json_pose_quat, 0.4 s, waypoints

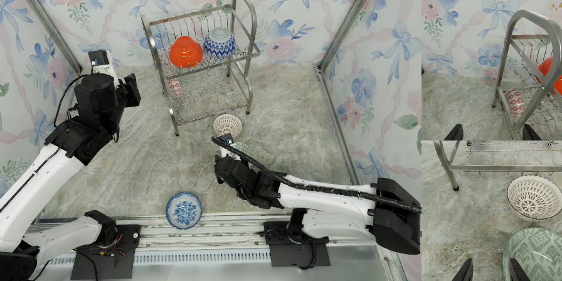R 221 -68 133, 77 30 -56, 35 -94 -2, 34. L 357 206 349, 96 1 -27, 5 -99 12, 53. Camera -105 -19 836, 48 -2 -88, -2 -100 1
{"right": {"position": [0.221, -0.068, 0.133], "rotation": [0.090, -0.870, -0.151, -0.461], "gripper": 0.034}, "left": {"position": [0.357, 0.206, 0.349], "rotation": [0.032, 0.796, 0.054, 0.603], "gripper": 0.053}}

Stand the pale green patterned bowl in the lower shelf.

{"right": {"position": [0.211, -0.091, 0.116], "rotation": [-0.005, -0.869, -0.186, -0.459]}, "left": {"gripper": 0.054}}
